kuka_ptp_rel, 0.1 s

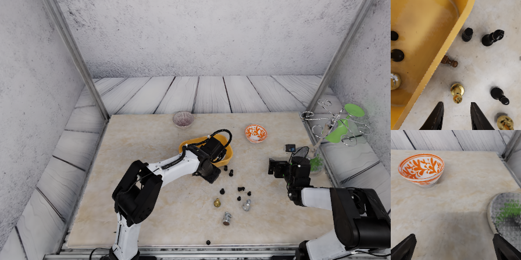R joints -1 89 25 34 3 -1, 392 -319 81, 88 -7 -48, -5 -100 5, 96. L joints -43 114 83 -39 0 0, 335 0 63, 25 -23 -94, -67 -74 0, 32. Camera -122 55 887, 66 1 -76, 0 -100 -1

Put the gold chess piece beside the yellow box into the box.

L: PTP_REL {A1 0.03, A2 0.38, A3 -0.51, A4 0.89, A5 0.01, A6 0.02}
L: GRIP(32.8)
